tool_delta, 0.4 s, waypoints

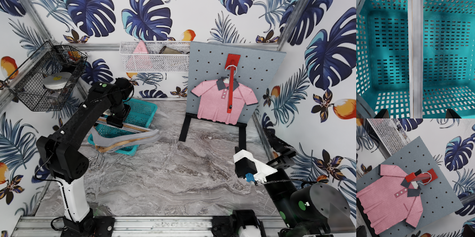R 202 375 220, -25 -2 97, 55 -83 12, 93. L -271 598 466, -18 95 23, 27 -18 95, 53. Camera 798, 0 78 63, 100 0 0

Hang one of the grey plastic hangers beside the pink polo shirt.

R500500500499499499500 L495504523499501500499
